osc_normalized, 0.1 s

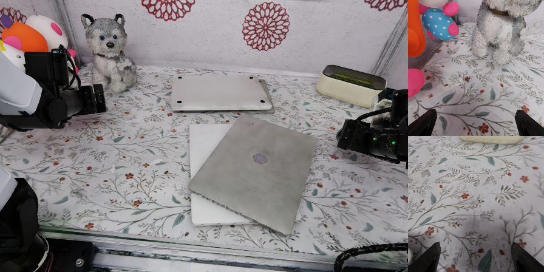R 330 -335 48, 78 -8 -62, -19 -98 -11, 80. L 375 370 81, 87 23 -45, 27 -96 4, 93. Camera -149 22 431, 76 3 -65, 7 -100 4

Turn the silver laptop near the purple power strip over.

[-0.023, 0.037, 0.015, 0.093, 0.050, 0.042, -0.61, 0.000, 0.000, 0.000, 0.000, 0.000, 0.000, -1.00]
